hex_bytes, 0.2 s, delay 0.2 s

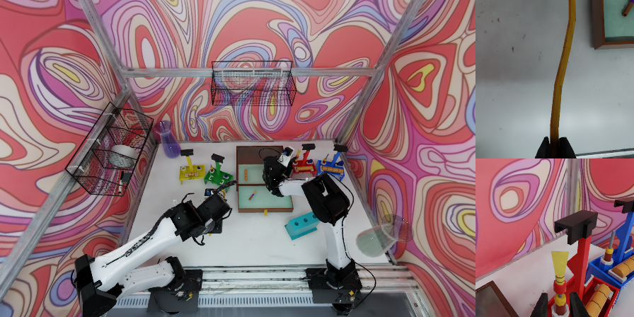R 261 734 614, 72 4 69, 69 1 -72, 19. L -103 719 287, 7 91 41, 100 -6 -4, 6. Camera 885, -1 77 64, 100 1 0

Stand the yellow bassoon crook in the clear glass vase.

8628507A58937B27DBCB782F8927C37F5808802FFF
